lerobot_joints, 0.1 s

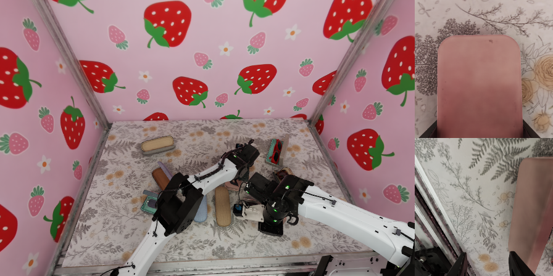R joints 47 82 62 -72 0 -29, 159 -142 112, -1 -1 -100, 96 -27 -1, 41. L joints -48 142 119 -43 -16 -31, 418 -82 26, 46 -10 -88, -23 -97 -1, 69. Camera -43 74 805, 65 -4 -76, -4 -100 2
{"right_j1.pos": 46.5, "right_j2.pos": 81.8, "right_j3.pos": 62.4, "right_j4.pos": -71.5, "right_j5.pos": 0.5, "right_j6.pos": -29.1, "right_grip.pos": 42, "left_j1.pos": -48.0, "left_j2.pos": 141.6, "left_j3.pos": 119.0, "left_j4.pos": -43.0, "left_j5.pos": -15.8, "left_j6.pos": -30.5, "left_grip.pos": 72}

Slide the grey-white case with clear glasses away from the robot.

{"right_j1.pos": 46.5, "right_j2.pos": 81.8, "right_j3.pos": 62.4, "right_j4.pos": -71.5, "right_j5.pos": 0.5, "right_j6.pos": -29.1, "right_grip.pos": 42, "left_j1.pos": -48.0, "left_j2.pos": 142.5, "left_j3.pos": 118.7, "left_j4.pos": -42.0, "left_j5.pos": -16.1, "left_j6.pos": -31.4, "left_grip.pos": 49}
